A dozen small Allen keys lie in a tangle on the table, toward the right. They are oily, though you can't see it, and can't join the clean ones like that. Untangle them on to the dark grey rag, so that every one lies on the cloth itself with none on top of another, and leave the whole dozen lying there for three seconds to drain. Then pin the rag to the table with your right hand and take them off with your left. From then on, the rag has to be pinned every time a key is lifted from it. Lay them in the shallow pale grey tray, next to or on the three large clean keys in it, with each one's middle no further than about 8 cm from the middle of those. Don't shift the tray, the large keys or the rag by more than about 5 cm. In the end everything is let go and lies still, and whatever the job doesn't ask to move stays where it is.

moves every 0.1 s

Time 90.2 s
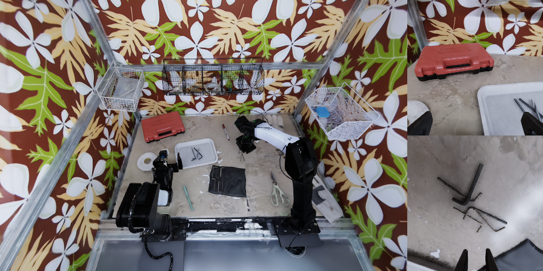C552 R557707381497599510547510412016 L451692368495518598600497506094

R537498541497531502500
R528498527497524502500
R520498519497518501500
R510498507497511501500
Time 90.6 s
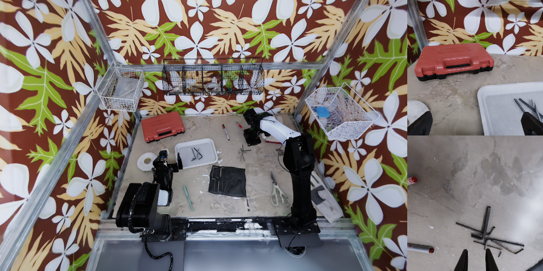C552 R566708391498599510524510404016 L451692368495518598600497506094

R505498502498506501500
R501498498498503501500
R501498498
R501498498
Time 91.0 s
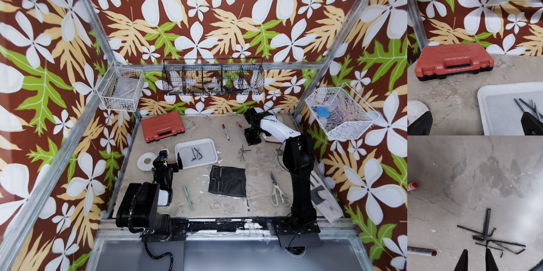C552 R567708392498600509522509403016 L451692368495518598600497506094

R501498499
R500498499
R499498500
R499498500
